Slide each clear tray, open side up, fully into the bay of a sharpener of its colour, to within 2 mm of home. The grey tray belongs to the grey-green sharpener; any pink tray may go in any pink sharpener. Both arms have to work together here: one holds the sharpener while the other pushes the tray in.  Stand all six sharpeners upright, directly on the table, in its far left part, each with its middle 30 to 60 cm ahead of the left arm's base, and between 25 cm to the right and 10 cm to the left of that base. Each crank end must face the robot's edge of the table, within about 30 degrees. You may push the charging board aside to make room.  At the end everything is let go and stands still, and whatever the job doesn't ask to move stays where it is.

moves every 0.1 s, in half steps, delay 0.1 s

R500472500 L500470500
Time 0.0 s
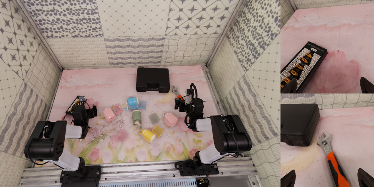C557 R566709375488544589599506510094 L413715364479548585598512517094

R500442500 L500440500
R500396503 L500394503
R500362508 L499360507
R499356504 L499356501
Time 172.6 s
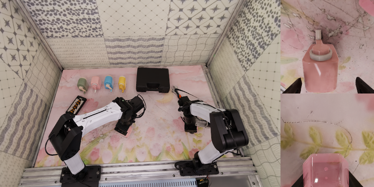C557 R579725331534594493480500402053 L481706327496600509546494589080

R499464510503494500490 L471440484496526516500
R499448513506488500490 L468452481499538521500
R499450504504474498490 L468470484502548524500
R498460493498462496490 L471484487505554524500
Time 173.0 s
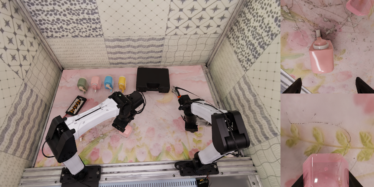C557 R579721332534594495482501402053 L480695327496599510555494583080

R494476492496450496490 L474494495506556522500
R491488495497444497490 L477502501509558520500
R489494498497442497490 L479508502511560521500
R486496503501440499490 L482510502512560519500
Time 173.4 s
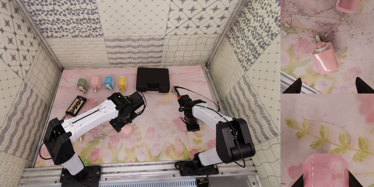C557 R578717331535594502503501400053 L477693326492599514575496566080

R485498508501438499490 L487508507515560517500
R483500509503438500490 L489506509516558515500
R482500510501438501490 L489506512517558514500
R478500512503438503490 L492504512519558512500
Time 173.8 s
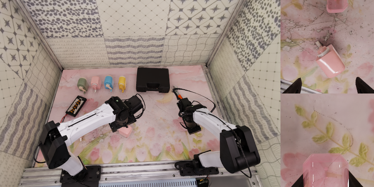C557 R576717330534593511530500405053 L476694326492597521590498543080

R476500511503438503490 L493504513517558511500
R473500511503436506490 L495504514519558509500
R473502511503436506490 L492504517519558509500
R471502511503436506490 L491504519519556507500
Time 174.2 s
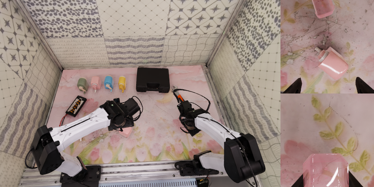C557 R575717329531593519555499417053 L474694326497596529599498517080

R469504512503438506490 L493504519519556504500
R468506514503440506490 L498504517517556502500
R471510514503446506490 L501504517518558501500
R472512515504450507490 L505504515517558499500
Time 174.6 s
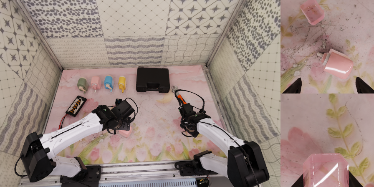C557 R573718328525594524575497434053 L472694326504594535599499490080

R476524513503456508490 L506504514518558498500
R478532515502464507490 L509504514517560497500
R479536516503474508490 L510504512518560495500
R479534519506482508490 L513502512517560494500
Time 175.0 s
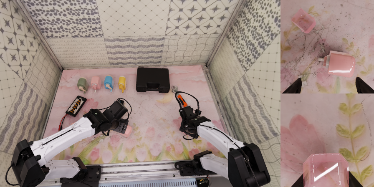C557 R572722327521594526586495449053 L470694327515591538593499464080

R481524520507488510490 L514502511518562492500
R482512522507492510490 L516500512517562491500
R479506522509494511490 L516500509517562491500
R481506515507496510490 L517500508515562490500
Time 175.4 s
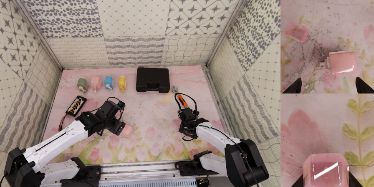C557 R571725328520594527588495453053 L469694328528589537581500441080

R482504513506498508527 L519500507517564488500
R485504510505498510527 L517500505515564487500
R485504510503498508520 L517504502512564487500
R485504510505498510500 L517508499508566486500
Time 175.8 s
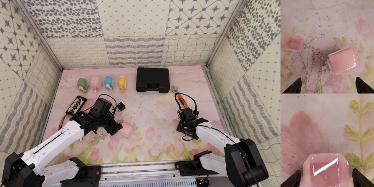C557 R571726328519594527588496453078 L468695329540586532562500422080

R486494515506496508500 L520504499508566486500
R491484516507496507500 L520502499508566483500
R492464514506496505500 L520496499508566483500
R493446516507496504500 L518490501508566480500
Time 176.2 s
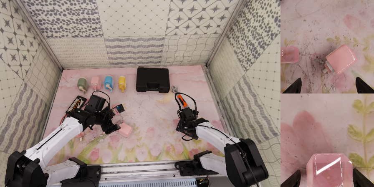C557 R570725329517594528588498453078 L468696329552583521539499408080

R495422511514498500500 L518490498508566480500
R499408504521500492500 L517494494506566479500
R504414490526502484500 L514496488504566479500
R509424481532504478500 L512494490502564477500
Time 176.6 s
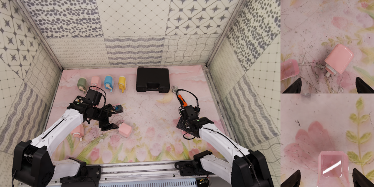C557 R569715330516592537589503455078 L468695331561579507512500401080

R516438480533506474500 L511496488499564477500
R524442484537510472500 L508496486496564477500
R525446488540512472500 L507498481494562478500
R527446489542512473500 L505498480494558478500
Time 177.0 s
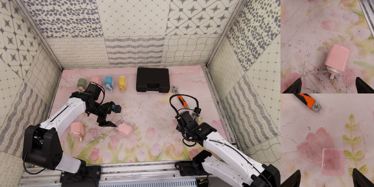C557 R567705328523582553591502458078 L468694333566574490483501401080

R527444495540512478505 L504502476492552479500
R525444499539514479505 L504502476491546480500
R524456501529514484500 L504502476488532483500
R517476505521510489500 L509508476487520488500
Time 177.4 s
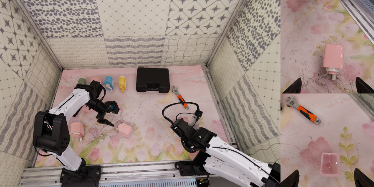C557 R567699326529571564591501458083 L468695333566571475462503408080

R512490508514510494500 L513514477486510489500
R505500510508506497500 L516518480484506491500
R500506508506504497500 L518522481483502492500
R497508509 L518526481481502493500
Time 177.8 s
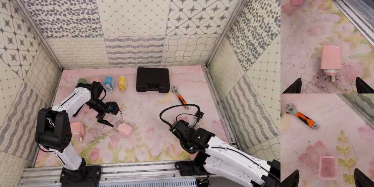C557 R569698326534566567589501455083 L468696331565569469454504411080

R497508509 L519528480481502493500
R495508509506502500500 L519528482481500493500
R496504507 L519526482484500493500
R497500509 L517520485484500493500
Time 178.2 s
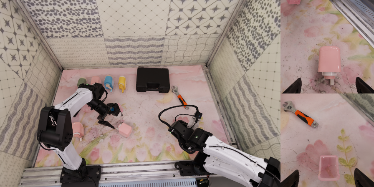C557 R568701327534566567589500454083 L469698330565568467453502412080

R499496507 L515514487486500495500
R500494506 L514512488486498495500
R502494504 L511510488486498495500
R502494504 L511510488486498495500
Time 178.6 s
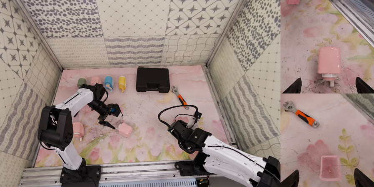C557 R568701327534566567589501454083 L470699330565568466453502412080

R502494504 L511510488486498495500
R502496504 L510510487487498496500
L507506490490498496500
L504502496
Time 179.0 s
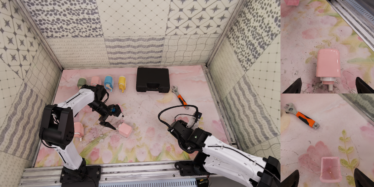C557 R568701328535565568589502454083 L471700329566565464453498412080

hold
hold
hold
hold
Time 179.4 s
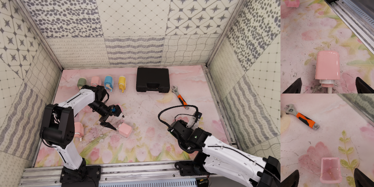C557 R568700328535564568588502453083 L472700329567564463454497411080

R503530497 L506522497501502496509
R504560496 L511542494498506490509
R503556494 L513542495498506490505
R497558500 L517546499501506487500
R490562505504500507500 L518544501505506486500
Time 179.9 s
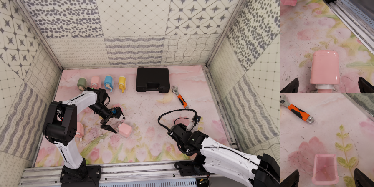C557 R570709326537565567589498454083 L472706327569560459453494412089

R493554504503500506500 L516534501507504487500
R492548506504502507500 L516534501504504487500
R485542510507502510500 L516532504504504487500
R487542507506502508500 L517532502504504487500
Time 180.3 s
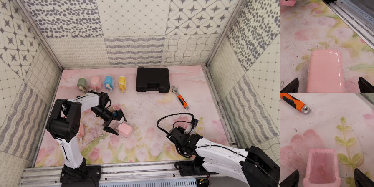C557 R571718325538565566589495454083 L474711326571557458452495412089

R490538507506502508500 L514530500504504490500
R488520510507502510500 L510518501505504491500
R488508510507502510500 L507508504507504493500
R488500510506500508500 L504504504506502497480
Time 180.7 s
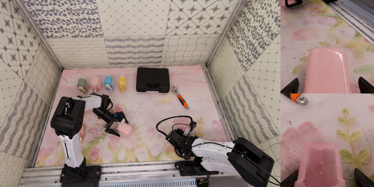C557 R571725325538565566588496453083 L476716326573553457451496413089

R493500504503500506500 L503502503504500498480
L501502501503500500460
L501500501501500499467
L501498501501500499482
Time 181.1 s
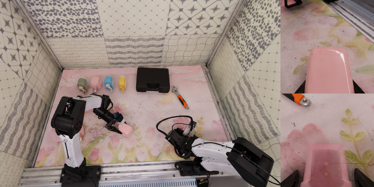C557 R570725326536564567588499453083 L476717326573553457451497413055

L500498500500500500484
L500498500500500500484
L500498500500500500484
R500502500500500500484
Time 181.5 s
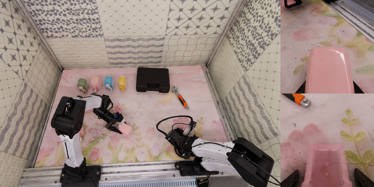C557 R569725326536564568588500453083 L476717326573553457451497413054

R501502499500500500484
R500502500500500500491
hold
hold
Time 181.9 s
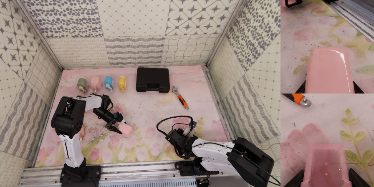C557 R570725326536564568588500453068 L476717326573553457451497413054

hold
R500500500499500499468 L501488501504502498490
R500500500499500499468 L501478501506502497490
R500500500499500499483 L502456504508502497490
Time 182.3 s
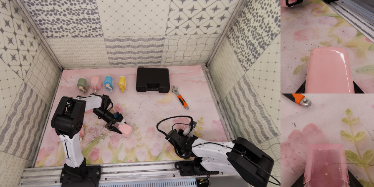C557 R570725326536564568588500453054 L476717326573553457451497413054

R500500500497500500483 L502434510511502497490
R499494501499500501483 L508410521508492497490
R494486503 L515398531504484498490
R492484503500500503490 L513416524500482500490
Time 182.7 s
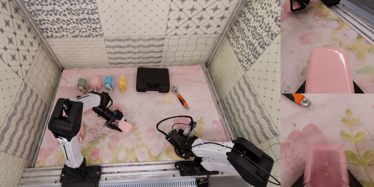C557 R570725326536564568588500453054 L477710328574554460452501412054

R485478508500494503490 L519422532496474499490
R483474506497490503490 L524424542497468497490
R483472506497488503490 L527424550498468496490
R476474511499478501490 L535416565504462496490
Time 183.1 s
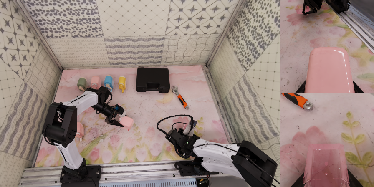C557 R568722327534564569589501455054 L479701332577555468462499407054

R474482514497470500490 L536412575507456496490
R476488513497472497490 L530426564507462496490
R468488517497464497490 L529422568507460496490
R458488521498454496490 L531420575508458497490
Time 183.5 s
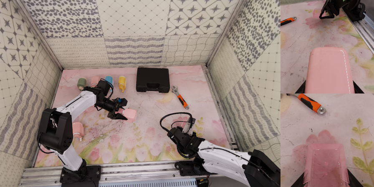C557 R565718329525564573594503465054 L484692339582555481479497402054

R461488518500460500490 L525432567511466497490
R451482526503454500490 L526436566508466497490
R443480529503448500490 L525446564504466496490
R436474533504442501490 L520456555506472497490
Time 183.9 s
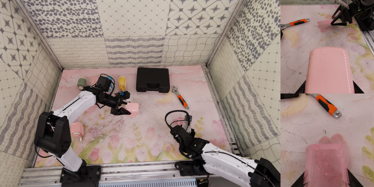C557 R561716331512564576598502483054 L487686344583554491494493400054

R426468535507436504490 L513460545511480497490
R418464538507432504490 L505462538516486498490
R413458539509430505490 L502462532518492498490
R411452542510428507490 L502462530520494497490
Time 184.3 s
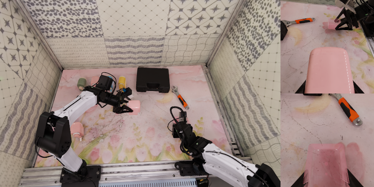C557 R554715335495565575600500507054 L489686347583555495502487401054

R408444545513426510490 L504462528523496496490
R407438544516426512490 L502466524520496497490
R405436542519426512490 L502474518516498498490
R406436541519426512490 L500486511508498500490
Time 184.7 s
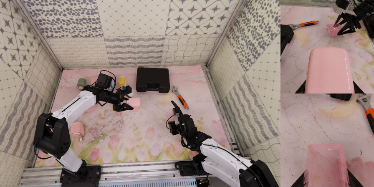C557 R547713339477568570595500532054 L489683349584554499504493400054

R409432541520426514490 L500498506
R413434537517426514490 L500504500
R415440529515426514490 L500504497
R417444527513428515490 L500504497
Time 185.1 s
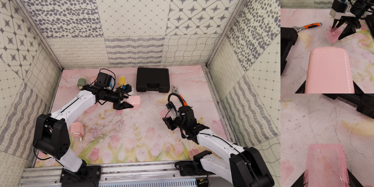C557 R537709345454567558579502561054 L489681351584554502505497400054

R419448522512428514490 L500504497
R424450519510428512490 L500504497
R426448518510428512490 L500504497
R430450513509432514490 L500504497
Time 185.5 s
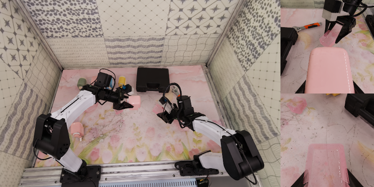C557 R528705350438565544560503580054 L489681351584554502505497400054

R437456506506436514490 L500504497
R453468497505450513490 L500504497
R460470493503456511490 L500504497
R464472491502460510490 L500504497
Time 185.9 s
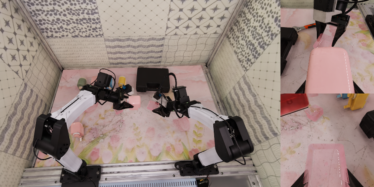C557 R519701354426563526535503594054 L489681351584554502505497400054

R465470497500462511490 L500504497
R472474495502472513490 L500504497
R477478484500480511490
R477480478499486510490
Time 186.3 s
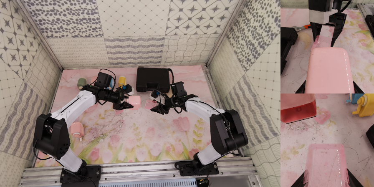C557 R516699355423562516523503597054 L489681351584554502504497400054

R475478480499490510490
R472474480500492508490
R471472481500492508490
R478472485500494508490
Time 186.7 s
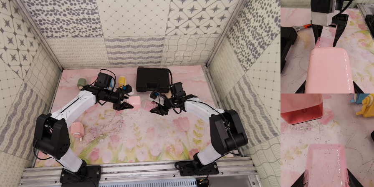C557 R514699353423563513520504598054 L489681351584554502504497400054

R484472491502496507490
R489472495503498508490
R490472496503498508490
R490472496503496508490
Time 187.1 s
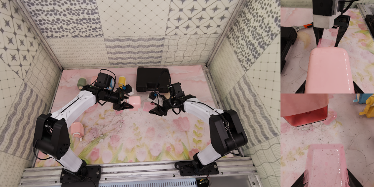C557 R513700352423563512520505598054 L489681351584554502504497400054

R490472496503496508490
R490474496503496508490
R490480496502496507490
R491486497502496507490
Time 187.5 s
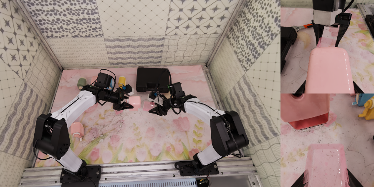C557 R513698352422562513520504598054 L489681351584554502504497400054

R494492500
R496494502
R497496503
R499496504
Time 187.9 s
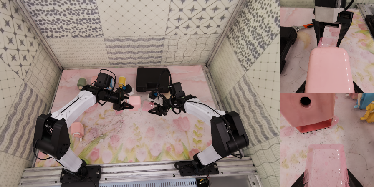C557 R512696351421560511518505598054 L489681351584554502504497400054

R499498504
R500498503
hold
hold
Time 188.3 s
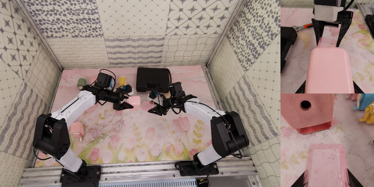C557 R512696351420559512518504598054 L489681351584554502504497400054

hold
R490492499501498501490
R479482496503496503490
R474476495
R476474494
R486476495
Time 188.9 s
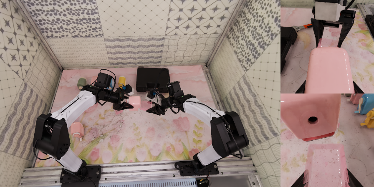C557 R509694351419558511516503599054 L489681351584554502504497400054

R493478496
R497482497
R497486494497504497490
R494490495
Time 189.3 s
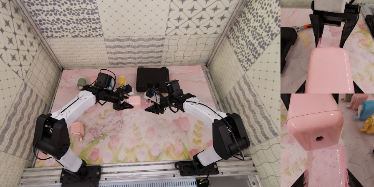C557 R507690350418557511515503599054 L490681351584554502504497400054

R491492495
R491494497
R490496499
R494498492
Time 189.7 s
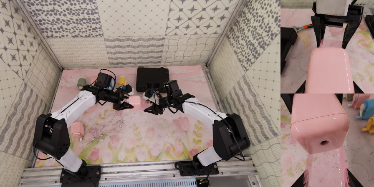C557 R505690349419558510516505599054 L490681351584554502504497400054

R497498483
R498500482504500498490
R499502480503496500490
R494504486500484500490 L497502503
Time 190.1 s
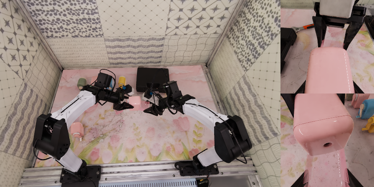C557 R505689348420558512517503598054 L490681350584554501504497400054

R490506490500474500490 L497502503
R484504493499464499490 L497502503
R481506496497460500490 L497502503
R483504495499466501490 L497502503
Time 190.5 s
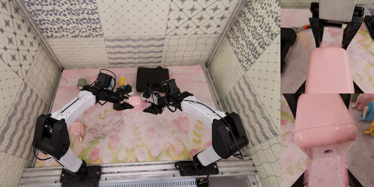C557 R503689349420560506508501600054 L490681350584554501504497400054

R484504493499474501490 L497502503
R487504493499480501490
R486504498497486500490
R486504500497490500490
